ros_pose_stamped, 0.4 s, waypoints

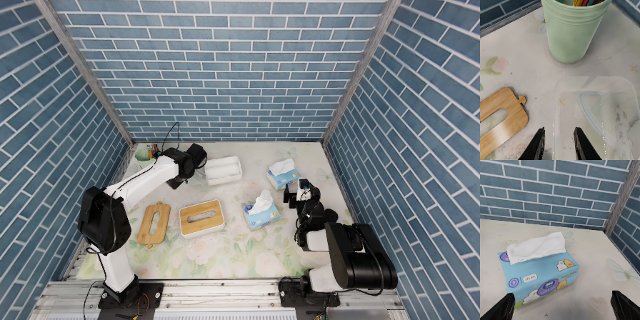R 366 -321 114, 98 -6 -17, -3 -99 15, 92. L 393 212 147, 38 52 -77, 82 -57 2, 31. Camera -56 -59 797, 64 -1 -77, -1 -100 1
right_pose: {position: {x: 0.3659, y: -0.3209, z: 0.1141}, orientation: {x: 0.763, y: 0.035, z: 0.642, w: 0.068}}
right_gripper: {position: 0.0918}
left_pose: {position: {x: 0.3928, y: 0.2117, z: 0.1474}, orientation: {x: -0.831, y: -0.441, z: -0.307, w: 0.148}}
left_gripper: {position: 0.0307}

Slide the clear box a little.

left_pose: {position: {x: 0.3920, y: 0.2203, z: 0.0934}, orientation: {x: -0.832, y: -0.436, z: -0.303, w: 0.159}}
left_gripper: {position: 0.0298}
